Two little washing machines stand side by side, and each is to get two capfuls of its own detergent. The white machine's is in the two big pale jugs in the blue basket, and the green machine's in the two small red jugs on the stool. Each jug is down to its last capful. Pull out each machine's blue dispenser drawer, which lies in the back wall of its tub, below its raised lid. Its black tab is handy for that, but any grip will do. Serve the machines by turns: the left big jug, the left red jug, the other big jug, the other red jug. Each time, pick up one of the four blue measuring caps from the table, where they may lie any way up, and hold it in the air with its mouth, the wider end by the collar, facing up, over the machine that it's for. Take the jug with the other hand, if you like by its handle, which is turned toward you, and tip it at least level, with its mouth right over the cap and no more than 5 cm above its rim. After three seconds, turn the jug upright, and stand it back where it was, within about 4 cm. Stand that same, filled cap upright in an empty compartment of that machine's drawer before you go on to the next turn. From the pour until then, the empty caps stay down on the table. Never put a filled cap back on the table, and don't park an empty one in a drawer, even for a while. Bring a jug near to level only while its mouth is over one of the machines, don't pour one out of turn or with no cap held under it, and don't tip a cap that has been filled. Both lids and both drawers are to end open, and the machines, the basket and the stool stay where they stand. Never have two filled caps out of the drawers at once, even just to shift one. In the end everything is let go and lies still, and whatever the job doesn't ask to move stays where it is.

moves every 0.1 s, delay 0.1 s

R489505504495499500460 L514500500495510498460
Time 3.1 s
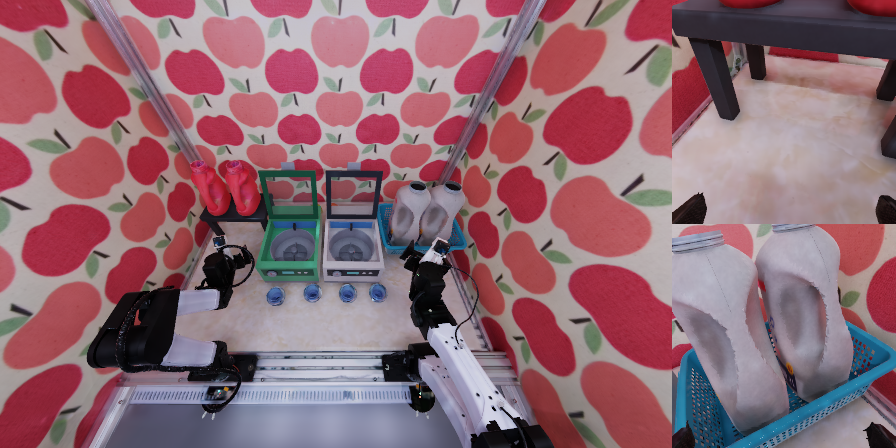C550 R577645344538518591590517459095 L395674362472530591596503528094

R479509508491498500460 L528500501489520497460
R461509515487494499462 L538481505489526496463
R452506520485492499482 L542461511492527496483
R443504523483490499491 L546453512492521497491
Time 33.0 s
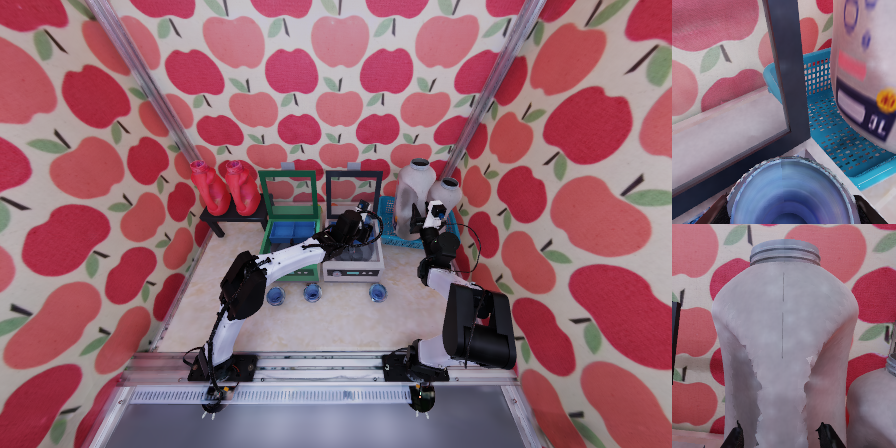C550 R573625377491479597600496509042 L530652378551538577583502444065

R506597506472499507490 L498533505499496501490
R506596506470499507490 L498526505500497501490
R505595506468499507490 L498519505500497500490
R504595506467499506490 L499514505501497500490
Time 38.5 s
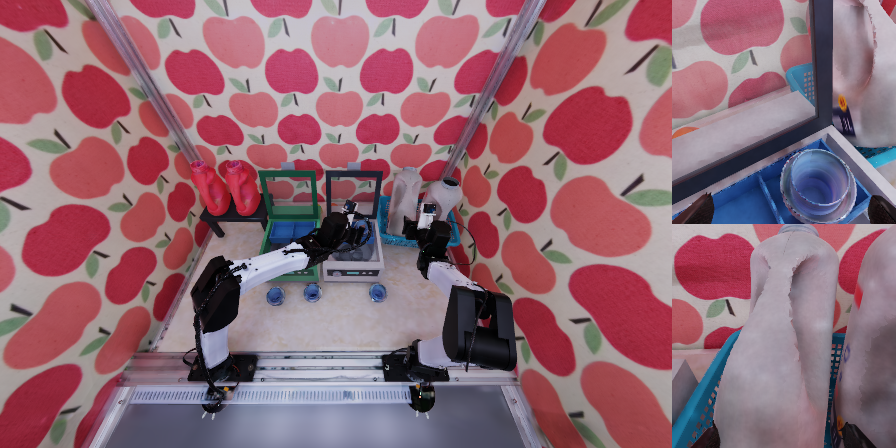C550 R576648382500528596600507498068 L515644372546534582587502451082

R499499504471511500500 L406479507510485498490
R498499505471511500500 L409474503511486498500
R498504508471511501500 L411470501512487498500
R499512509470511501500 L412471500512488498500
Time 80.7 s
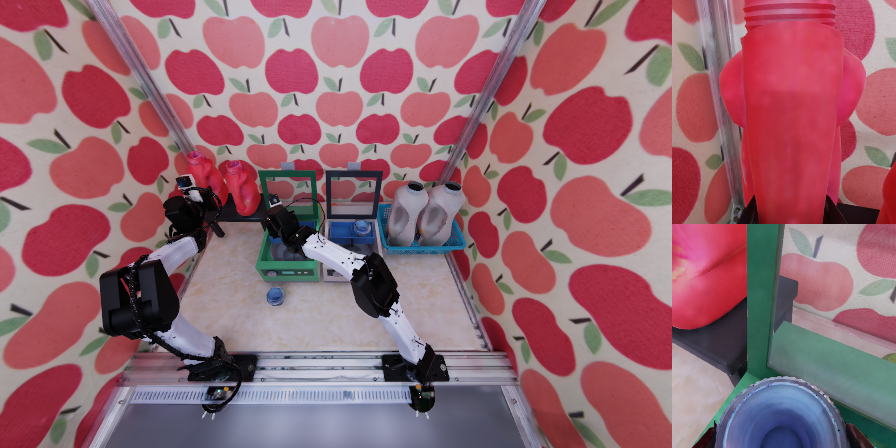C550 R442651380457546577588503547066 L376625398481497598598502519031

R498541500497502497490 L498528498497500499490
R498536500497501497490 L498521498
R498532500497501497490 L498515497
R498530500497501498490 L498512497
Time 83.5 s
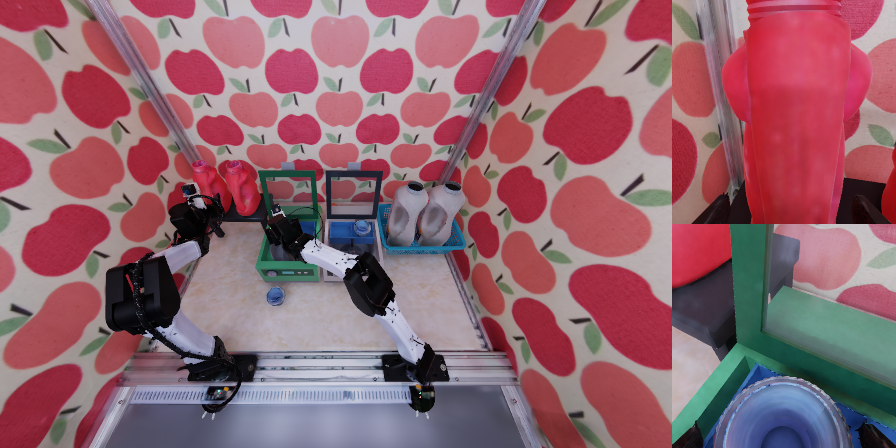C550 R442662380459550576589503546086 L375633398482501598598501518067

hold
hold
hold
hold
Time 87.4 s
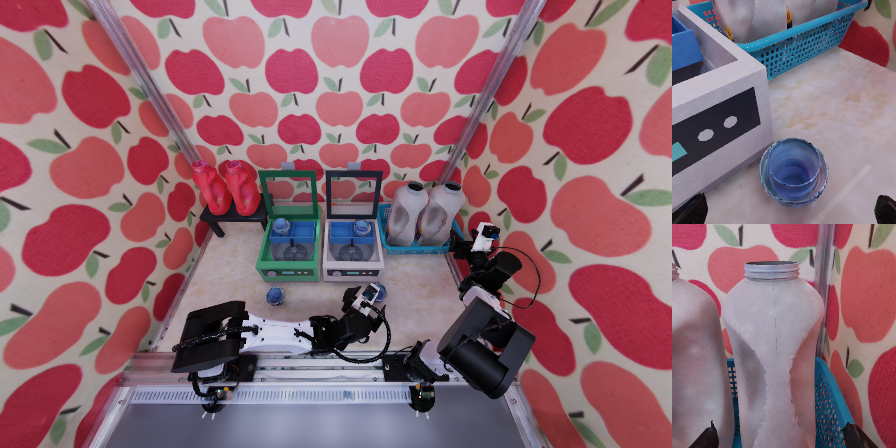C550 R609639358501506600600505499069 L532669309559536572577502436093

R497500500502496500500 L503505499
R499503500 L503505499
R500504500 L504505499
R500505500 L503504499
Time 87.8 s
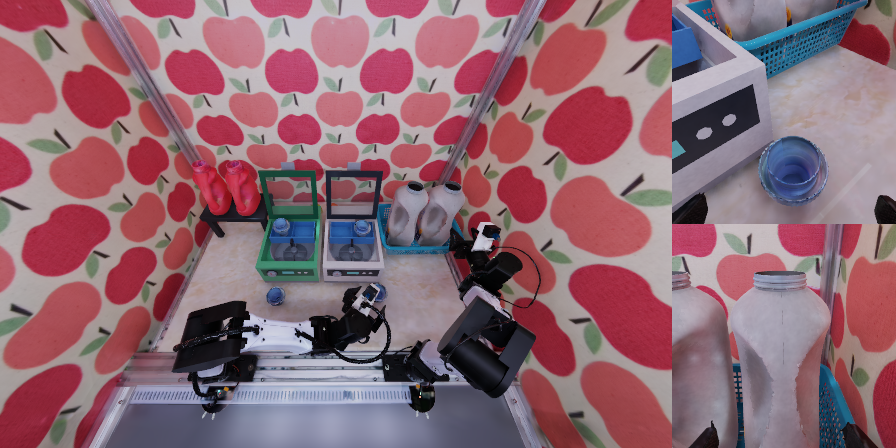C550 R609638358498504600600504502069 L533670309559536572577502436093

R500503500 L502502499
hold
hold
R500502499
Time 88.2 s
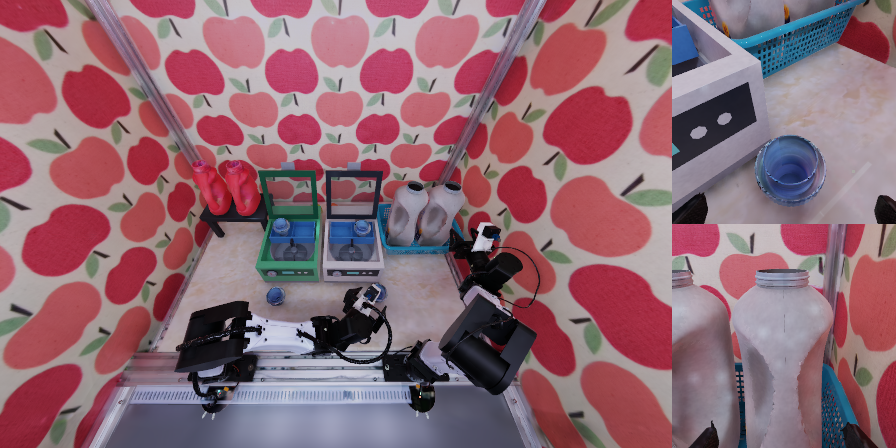C550 R608638358496504600600504503069 L533670309559537572577502436093

R501502499
R500502500
R500502500
R500502500
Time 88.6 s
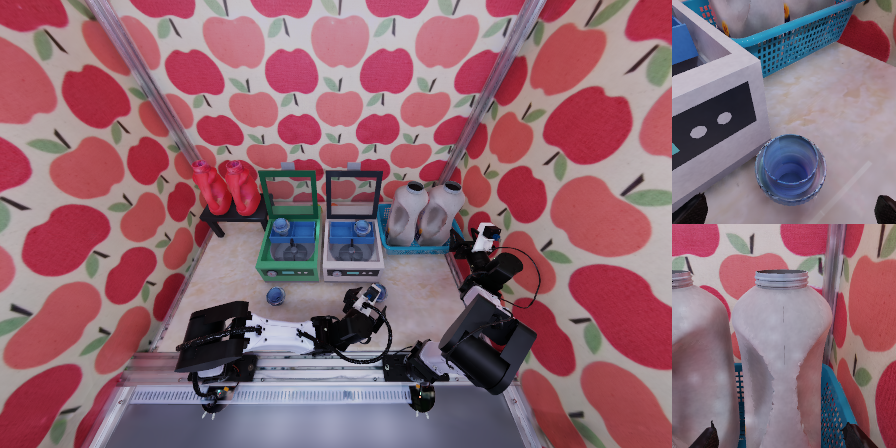C550 R609638358497504600600504503069 L533670309559537572577503436093

R500502500
R501506510501501498500 L509507506500501499500
R502509520503501497500 L517513512500501498500
R502518529503500497500 L521522518
R501518534503500497500 L520524522
R502513533503500497500 L515518523501500498500
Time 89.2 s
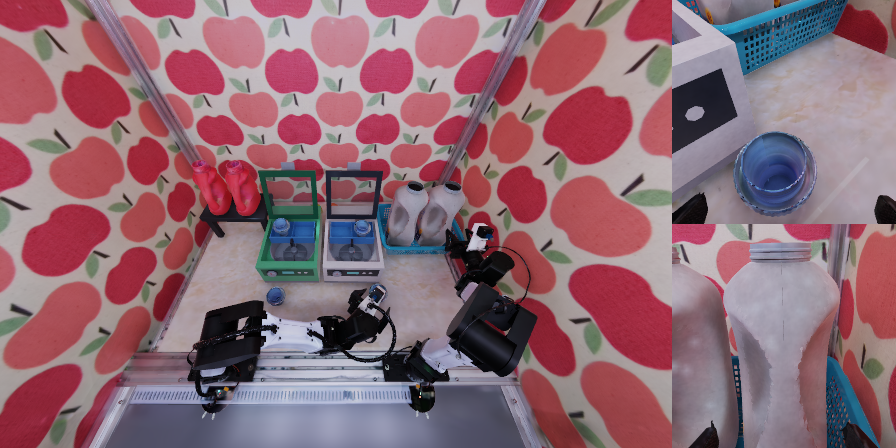C550 R609648365494506600600506505069 L539679311559539570576502435093

R502509531503501497500 L513512521
R502503527503501497500 L512506516502500498500
R502501523502502497500 L511504514502500498500
R501498520502501498500 L509505514
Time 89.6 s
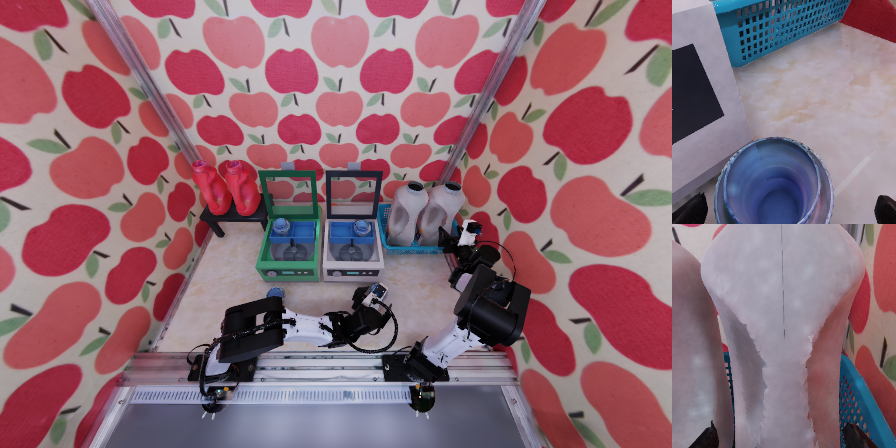C550 R608652373493506600600507507069 L542684315559540570576502435093

R500497518502501498500 L506507514
R500497513 L503504513
R500497508 L501501510
R501496504 L501496507
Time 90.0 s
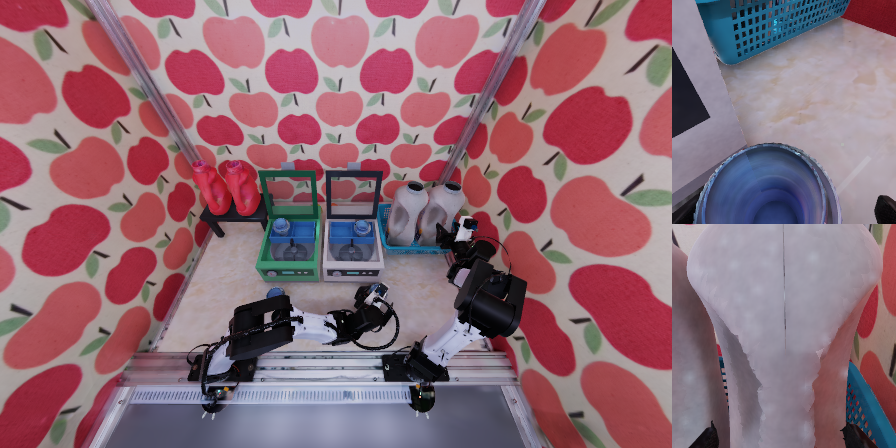C550 R608653377492506600600506507069 L544687317559540570576502435093

R501495504 L501494507502499498500
R501495504 L501495507
R501496503 L500496507
R501498502 L499497506
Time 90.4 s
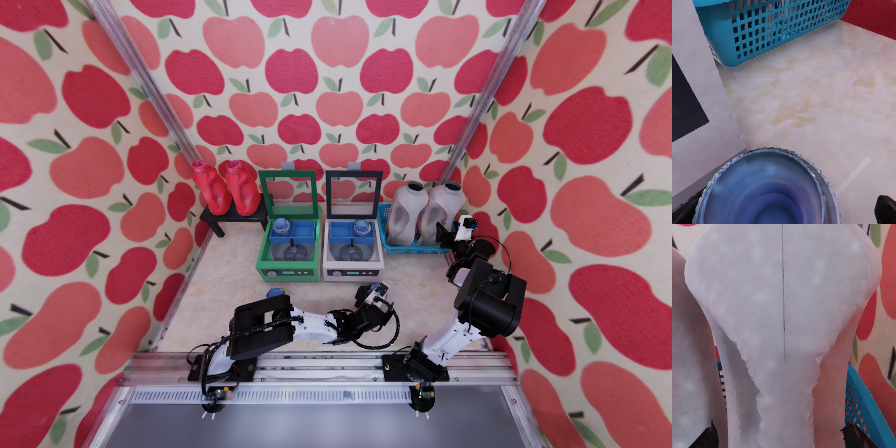C550 R608652378493505600600506507069 L544687318560539570576502435093

L499499504
L499500502
hold
hold
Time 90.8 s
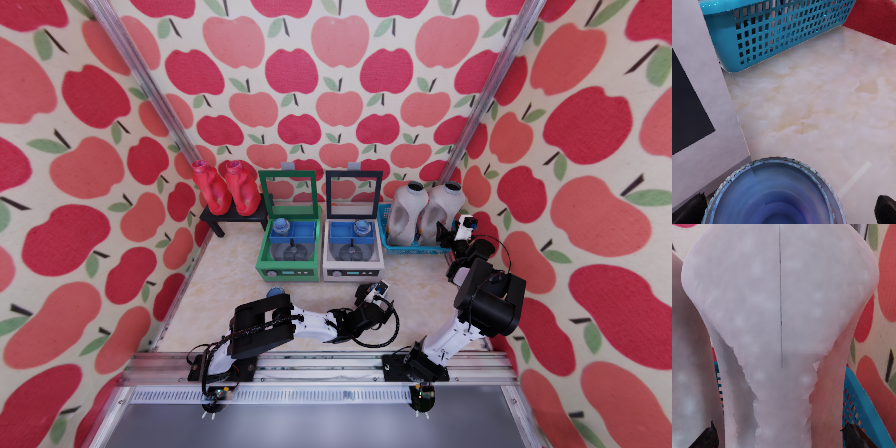C550 R608652378494505600600505506069 L545686319560538571576502435093

hold
R499500500500500500460 L499500500500499501460
R499500500500500500460 L499500500500499501460
R499500500500500500460 L499500500500500501460
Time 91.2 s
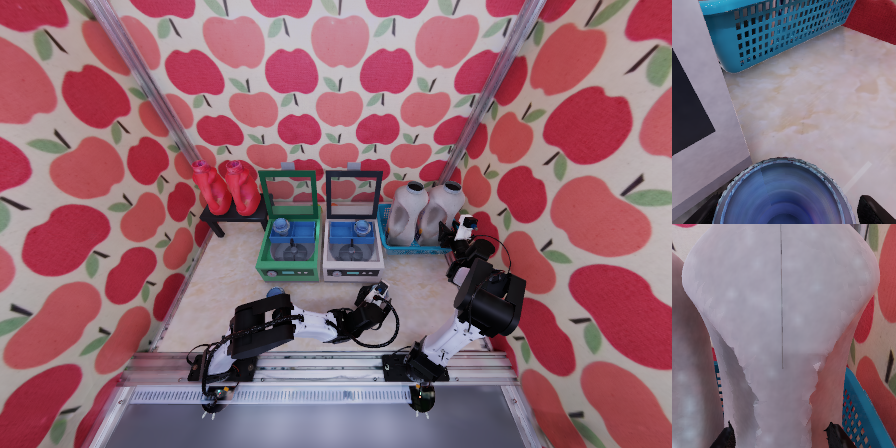C550 R608652378494504600600505506042 L545686319560538571576502435066

R499500500500500500460 L499501500500500501460
R499500500500500500460 L499501500500500501460
R499500500500500500460 L499501500500500501460
hold
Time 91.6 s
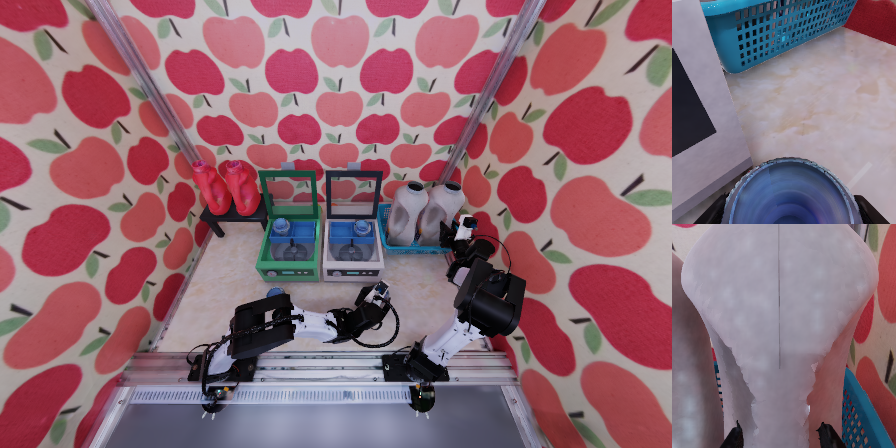C550 R608652378494504600600505506042 L544686319559538571576502435066

hold
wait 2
R501480501504499497490 L498491498499501503490
R502459503508499494490 L497482496499503506490
R503448504507499495490 L496461490499509505490
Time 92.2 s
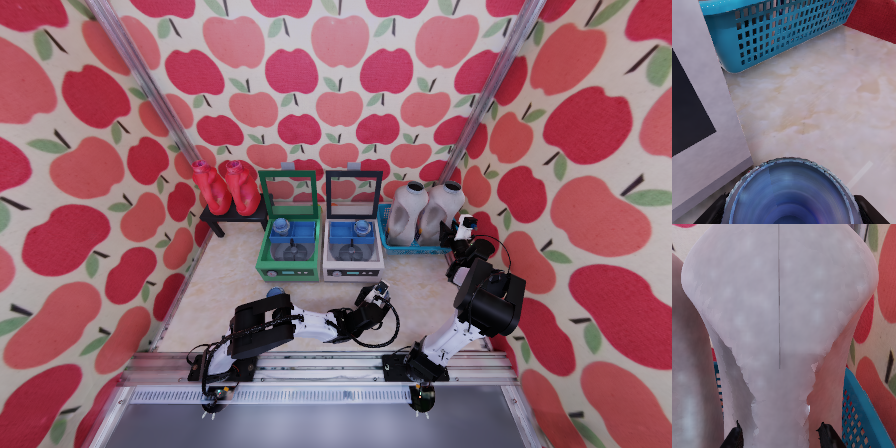C550 R609652379494505600600505506042 L544686319559539571576503435066

R503437504506499495490 L496440485499516503490
R502422501507499495490 L492421484498524498490
R501411498508499494490 L485417483498531497490
R502407496508500494490 L475427496498531498490
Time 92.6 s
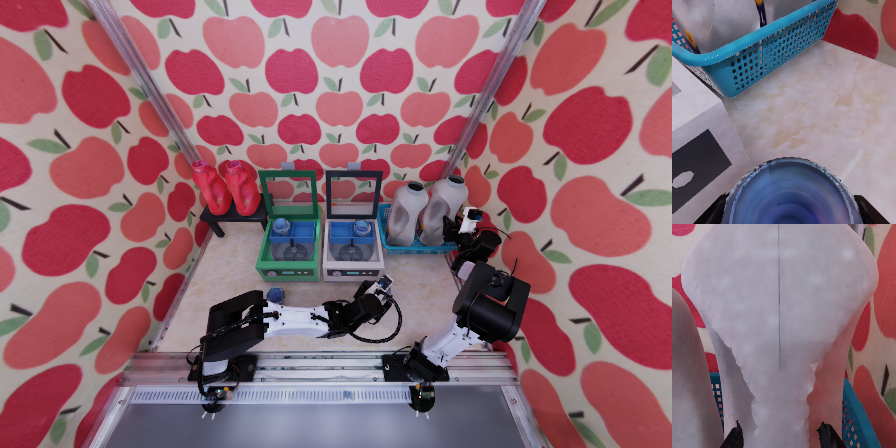C550 R610641381494507600600506506042 L542664317569540561565504424066

R503410495506501495490 L472438506498531499490
R506415490504507492490 L470448516497529500490
R508419484503512490490 L471451520497528500490
R501427462500524482490 L474444522497527497490
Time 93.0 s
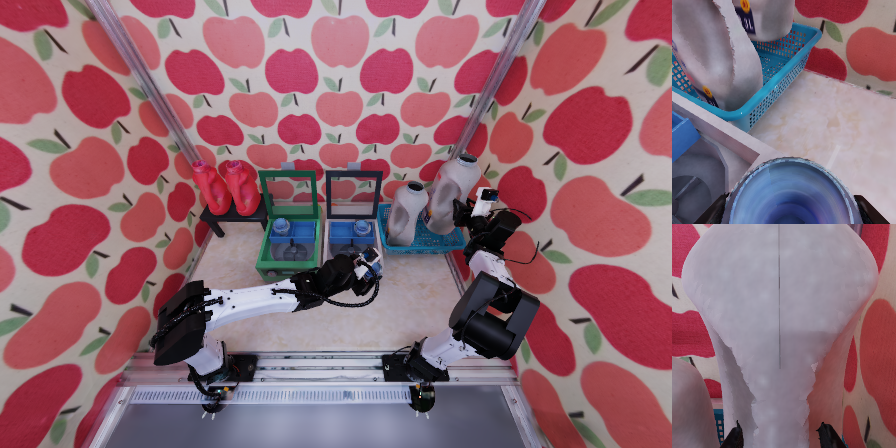C550 R611624382496507600600504504042 L532648326579540547550502414066

R495433443499534476490 L475436523498526495490
R482436430499537472490 L475434522499523494490
R475441425499537471490 L476437521500521493490
R470451429499532473490 L482451516500519495490
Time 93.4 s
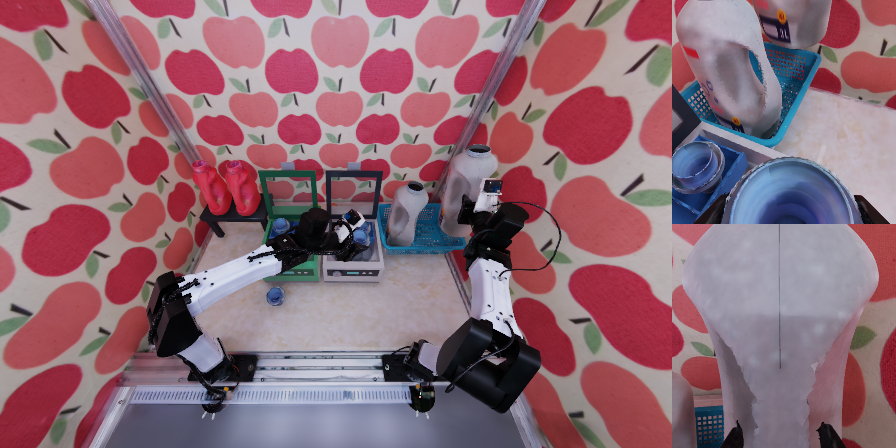C550 R604606365527509596595480475042 L520625344587534534536500407066

R469460433499529474490 L487466514499516497490
R462470440499521476490 L492479512499512498490
R457474446501515478490 L494482511499509498490
R454478454502508480490 L498486503500507498490
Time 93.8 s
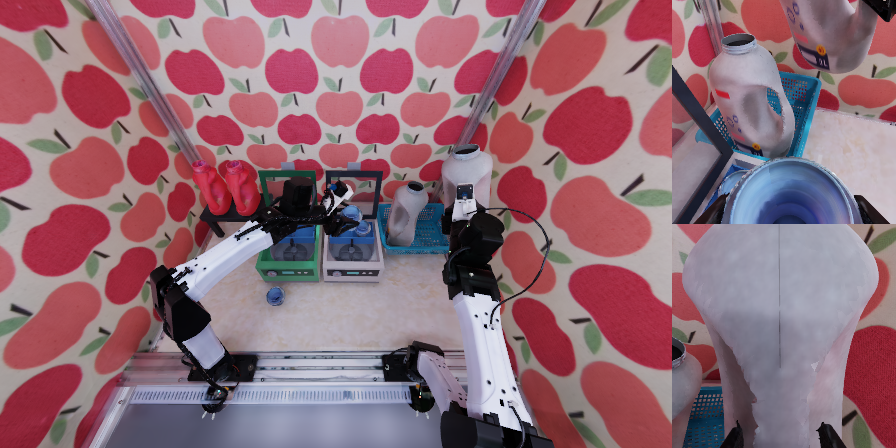C550 R588600351541506591584459465042 L516615352590531529530501405066

R454480460503503483490 L501490496500506498490
R457487466501500483490 L503495490499506498490
R458492470499499483490 L503496491499506498490
R461499473497498480490 L503495492500505498490
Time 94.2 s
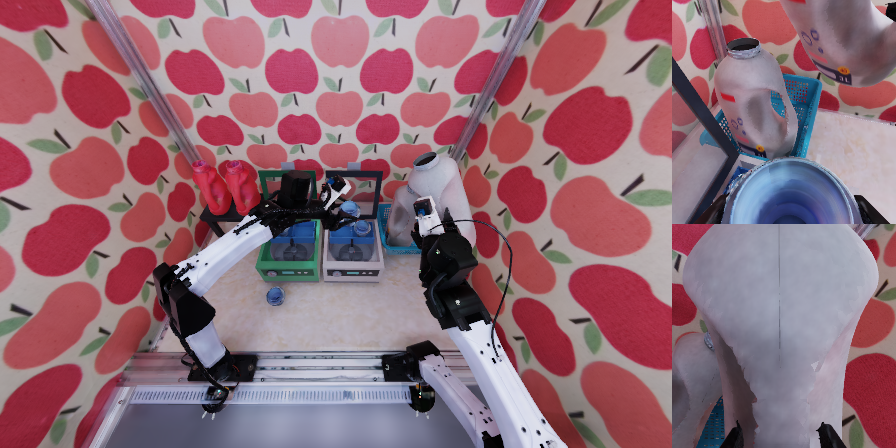C550 R563600341532502595576440476042 L515614354591532527528501404066

R463502476495497477490 L503494493500505498490
R476504480495499475490 L503495494500504498490
R486502483496500476490 L502495496500502498490
R497503488498501481490 L501497498
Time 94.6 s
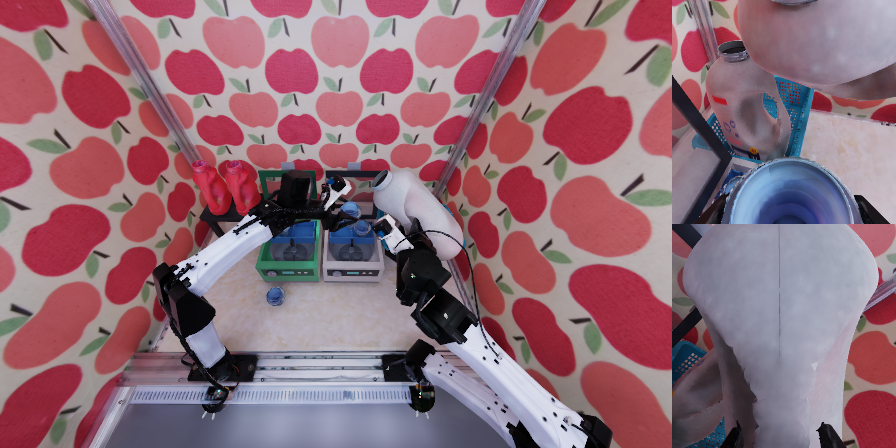C550 R548605336522505597562422490042 L515613352592531524525500403066

R504502490499502486490 L501498499
R508497492501502493490 L501498500
R507492494503502498490
R507489495504502501490
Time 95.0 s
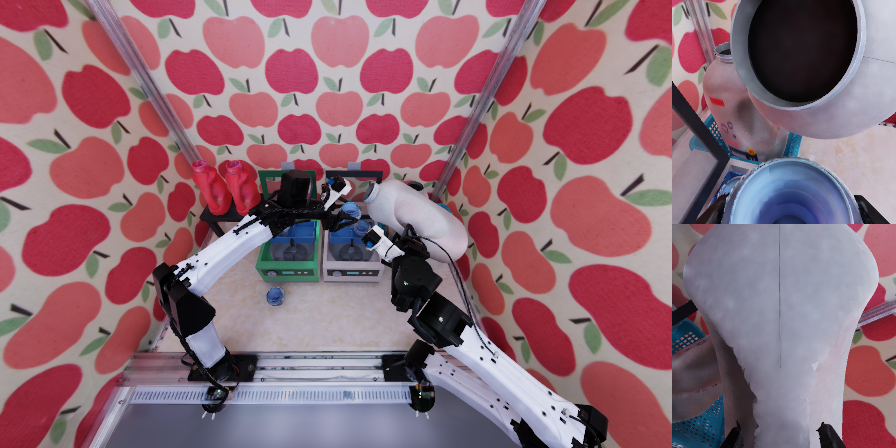C550 R547608335523506597547412495042 L515613352592530523524500403066

R507490495504501502490
R507490496504501502490
R507490496504501503490
R506490496504501503490
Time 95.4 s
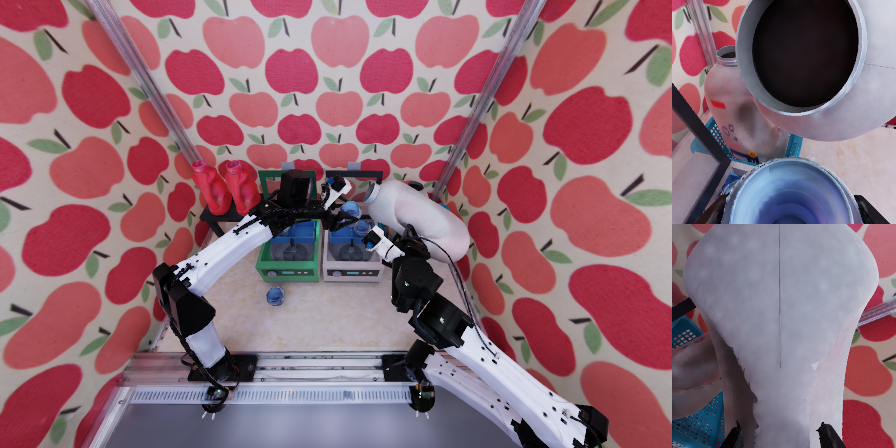C550 R547608334523506597546412494042 L516612352593529524524501403066

R503492498503501503490
R502494499502501502490
R501496500
R500497500
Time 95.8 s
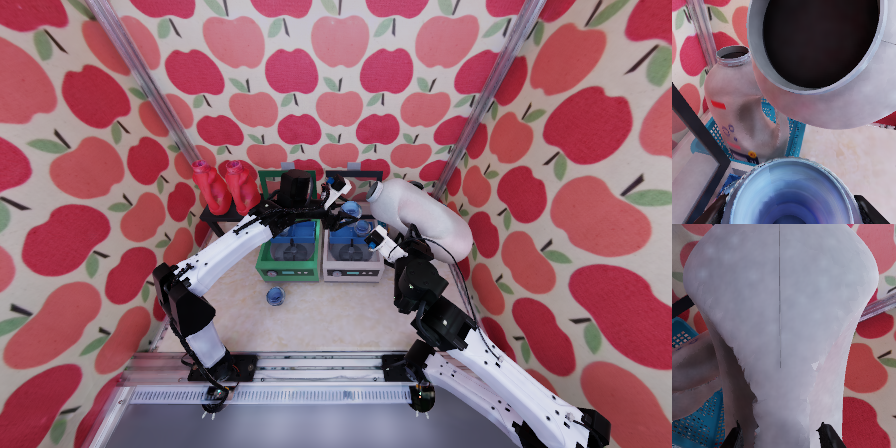C550 R548607333523504597548412492042 L516612352593529524525500403066

R500498500
hold
hold
hold
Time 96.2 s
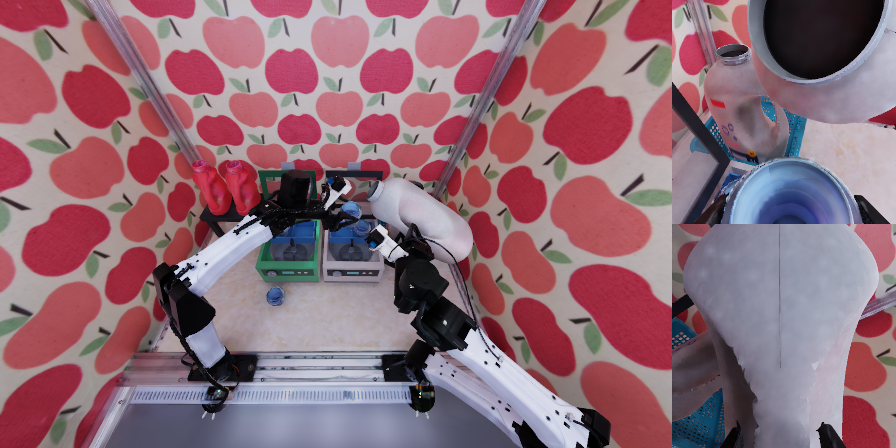C550 R548606333524504597548413491042 L515613352593530524525500403066

hold
R500496498497500488490
R501492497494502476490
R500485494492503467490
R498479492490503463490
R492478490490502464490
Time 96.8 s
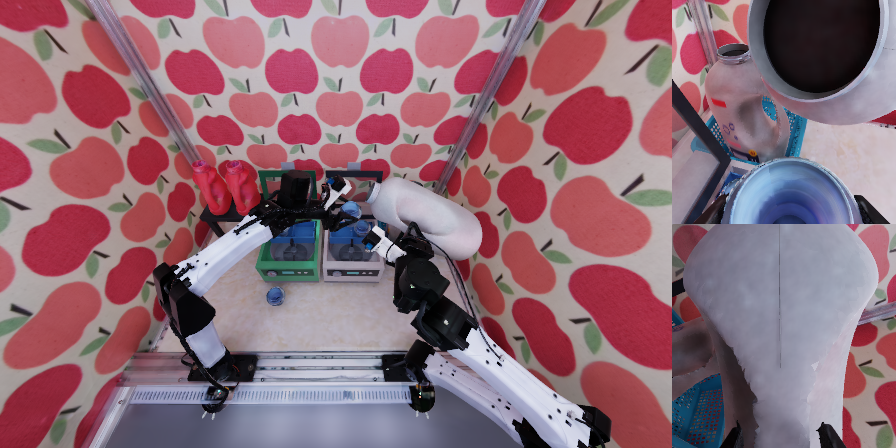C550 R548602332526502597528404495042 L515613352592530524525500403066

R488480491490502464490
R485485494491501467490
R485488498491500470490
R487490500493500477490
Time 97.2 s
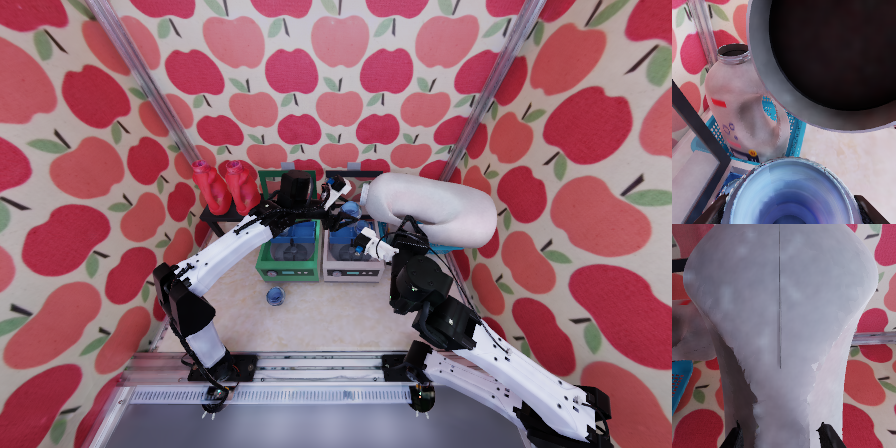C550 R543594330525500597504400499042 L515613352592530524525500403066

R488491502494499483490
R493496500496499488490
R497501500496500491490
R498504500496500493490
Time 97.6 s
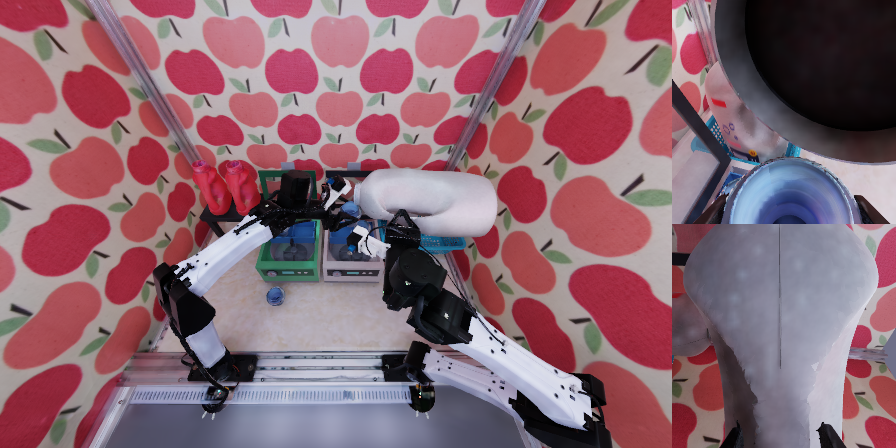C550 R540591330525500597491400502042 L515613352592530524525500403066

R498505500497499494490
R498504500497499495490
R498505500497499495490
R498504500497499496490
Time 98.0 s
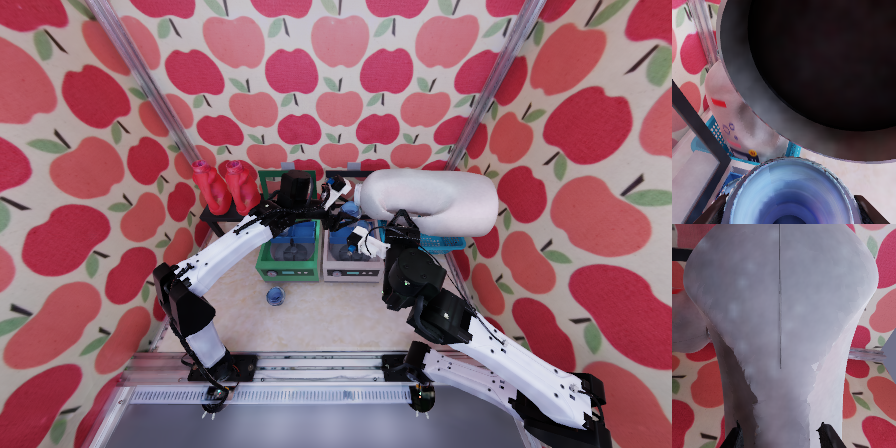C550 R540591330526500597489401503042 L515613352592530524525500403066

R498503500498499497490
R498501500
hold
hold
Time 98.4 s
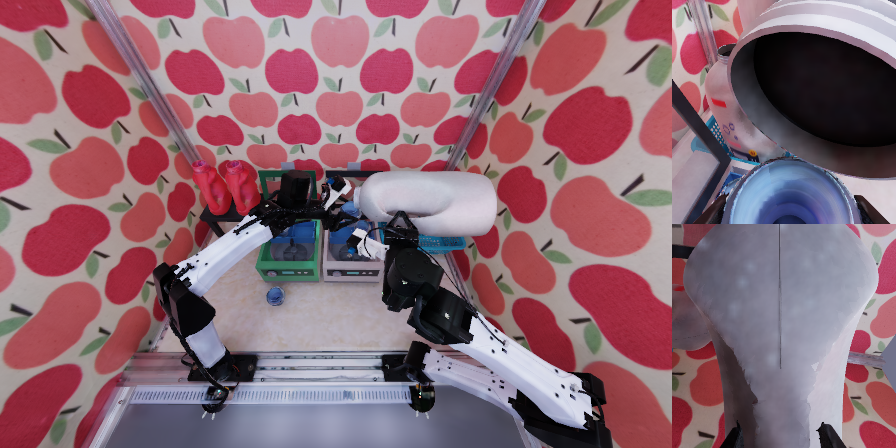C550 R540592330525501597486401505042 L515613352592530524525500403066

hold
hold
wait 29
R503504500502498511490
R505507500505496523490
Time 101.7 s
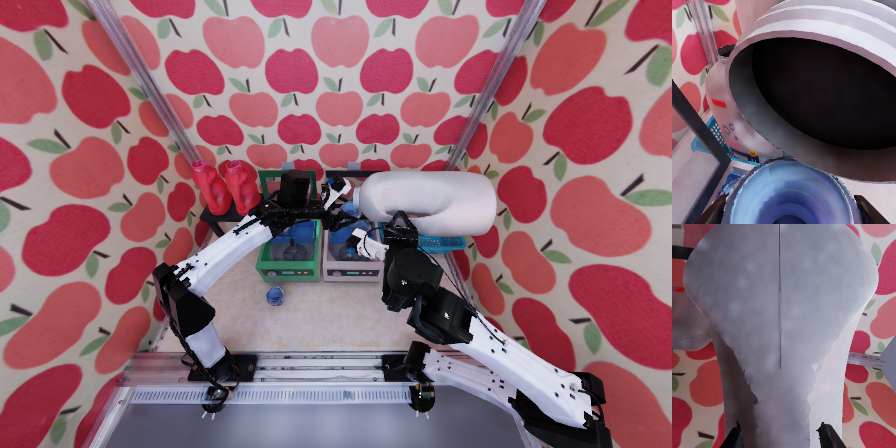C550 R539592330525501597487401505042 L515612352592530524525500403066

R512512502507496534490
R517518505508496540490
R519525508508497543490
R515529510508497545490
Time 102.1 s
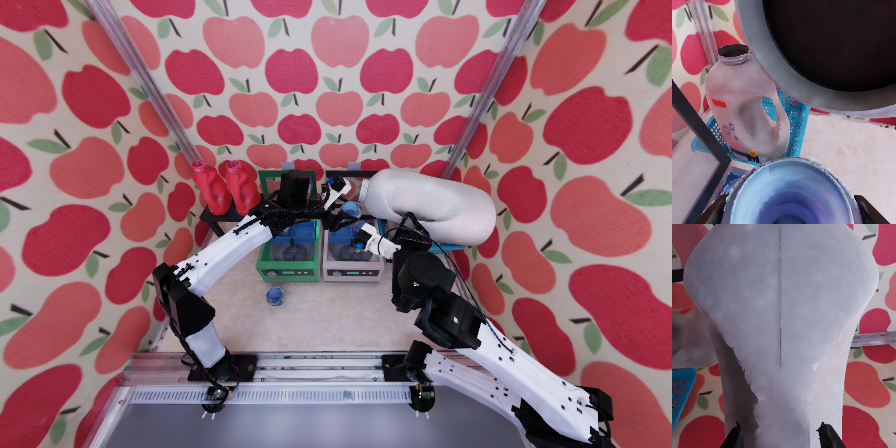C550 R546594331524501597521402496042 L515612352592530524525500403066

R507527510508495545490
R502521510508494546490
R506509513509494545490
R514499517509495544490
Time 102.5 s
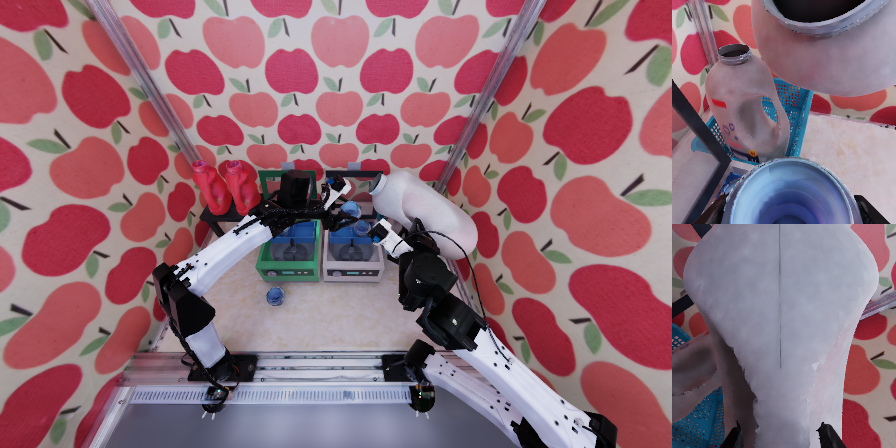C550 R549601334522505598558419491042 L515612352592530524525500403066

R528495521509498538490
R537493523510499533490
R542491525510499530490
R542487527511498529490
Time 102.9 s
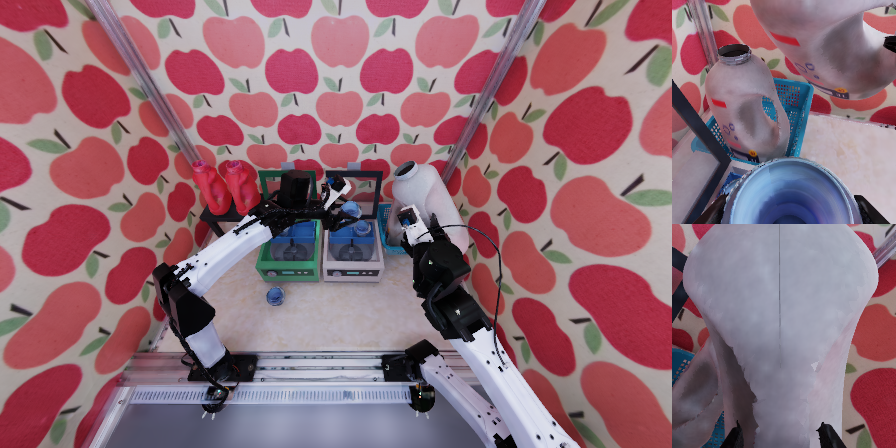C550 R565603341529507595579442480042 L515612352592530524525500403066

R540482531513493529490
R539477535515490529490
R538474540517483528490 L496502512501490499490
R535471543518478527490 L493504523502480498490
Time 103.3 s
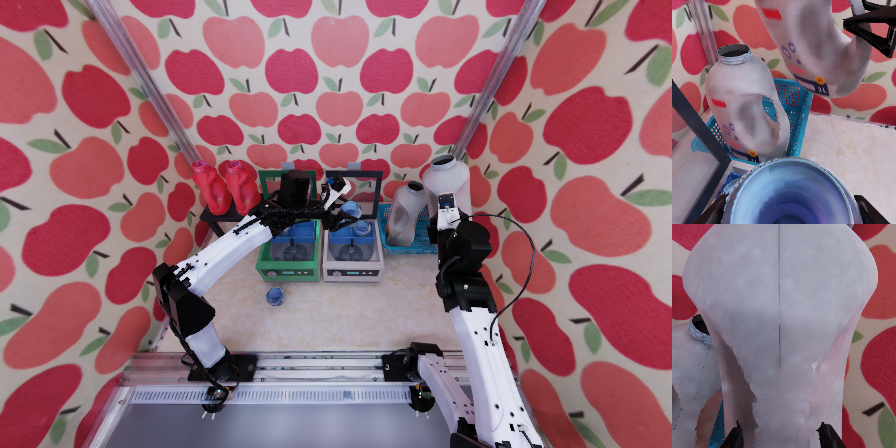C550 R585606352531514594591465475042 L515613353592530525526500404066

R531471546519472524490 L489509531502470498490
R527471546519468522490 L488509534502465497490
R526471545519468518490 L487512534502462497490
R528472543519470515490 L485514534502460497490
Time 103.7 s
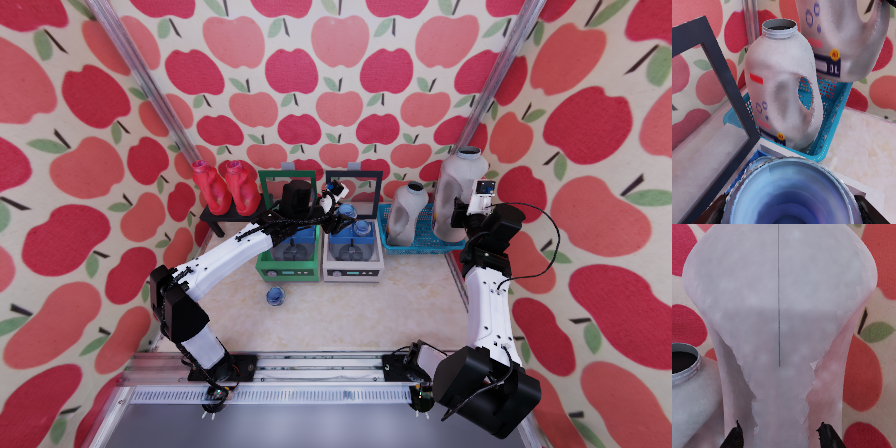C550 R603609369510514598599495490042 L512622360580534549552500415066

R521482531518478508490 L483516534502458497490
R514494518516486502490 L481517533502458497490
R502505504513493498490 L481518532502458497490
R497514498510496496490 L481524533501458498490
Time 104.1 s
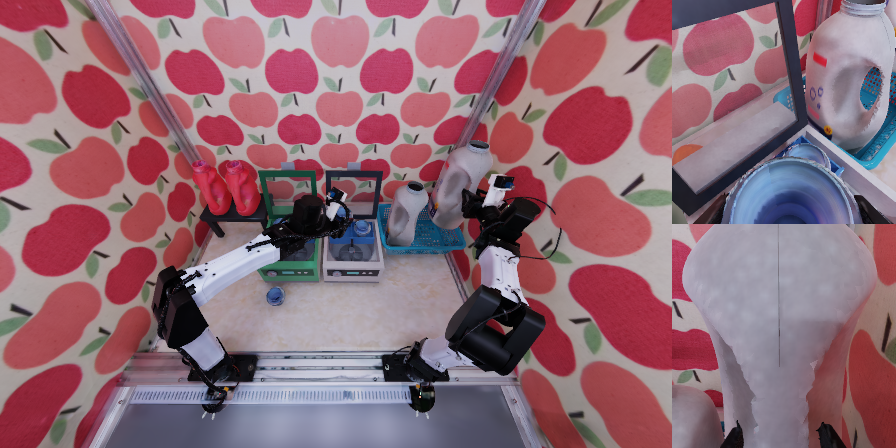C550 R611612379496506600600505503042 L509628366561535571576501435066

R497524495508498497490 L482534532499459500490
R498531496506499498490 L483541531498459501490
R499534497506499498490 L486535529499462500490
R498532497506500498490 L489527526501464499490
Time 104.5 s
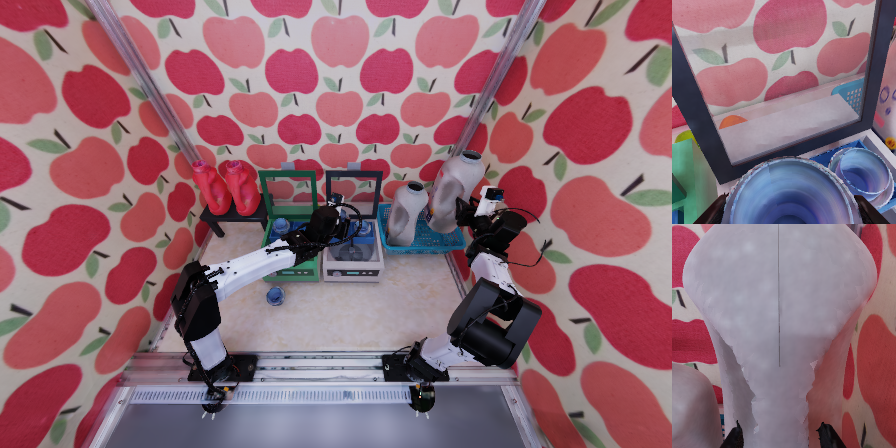C550 R610623379494503600600503505042 L505639373531538587594502466066

R498530496507500497490 L494527522502472498490
R497528495507500497490 L498532518502479498490
R498528495507500498490 L500537512501488499490
R498529496506500498490 L503535509502494499490
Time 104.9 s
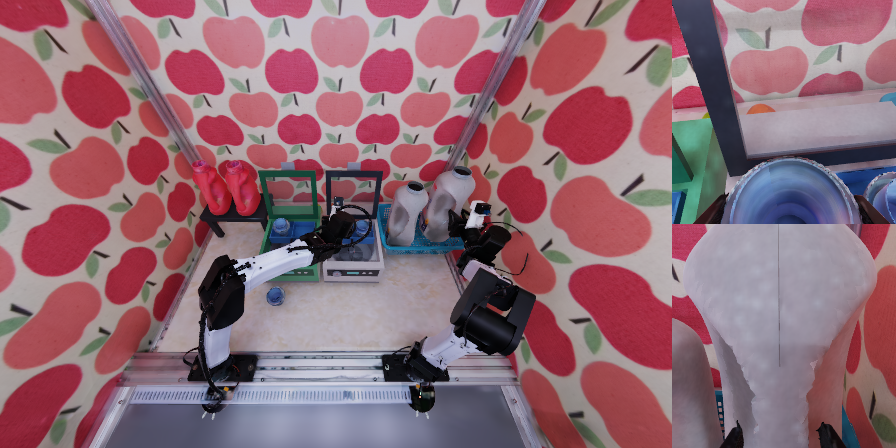C550 R610638379494504600600504505042 L504647379510538592599502488066

R498525496505500499490 L503530506502496498490
R497521496504500499490 L502531504502497499490
R496516496504500500490 L501532503500497501490
R495514497503500500490 L500533502499497502490
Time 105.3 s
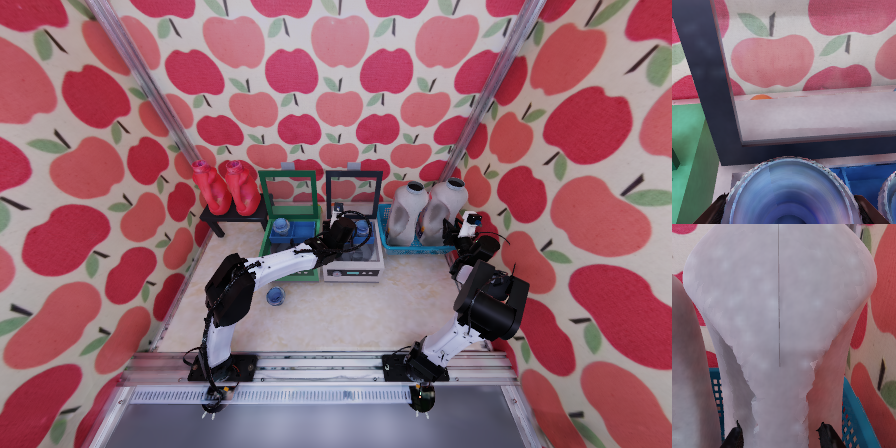C550 R610649379494505600600505505042 L504654380508537592600501491066

R495507497 L500525502499497502490
R496502496 L500520502500497501490
R497501496 L500515502
R497501496 L500515502
